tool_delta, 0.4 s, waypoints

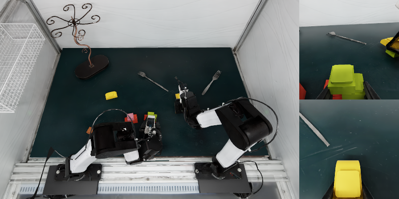R 155 828 471, -13 62 78, 98 -1 18, 31. L 2 819 355, 11 14 98, 99 2 -11, 46. Camera 861, -1 87 50, 100 1 0

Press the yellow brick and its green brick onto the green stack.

R496499505501500501469 L499504501499500499496
